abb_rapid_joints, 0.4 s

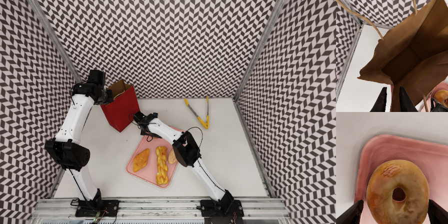R joints 47 145 131 -64 19 56, 410 48 29, 36 -8 -93, -20 -98 1, 94. L joints -6 110 124 -68 -13 -15, 480 293 275, 58 17 -80, 23 -97 -3, 17. Camera -104 -58 878, 63 1 -78, 0 -100 -2
T_ROB_R: MoveAbsJ [46.7,144.6,130.8,-63.6,18.5,55.6], vmax, fine, tool0;
T_ROB_R: g_MoveTo 93.6;
T_ROB_L: MoveAbsJ [-6.1,110.5,124.3,-68.1,-12.6,-14.6], vmax, fine, tool0;
T_ROB_L: g_MoveTo 17.0;

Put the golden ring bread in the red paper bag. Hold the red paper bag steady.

T_ROB_R: MoveAbsJ [45.7,145.2,129.6,-61.7,19.6,54.7], vmax, fine, tool0;
T_ROB_L: MoveAbsJ [-6.2,108.7,121.7,-65.7,-12.8,-13.9], vmax, fine, tool0;
T_ROB_L: g_MoveTo 16.8;
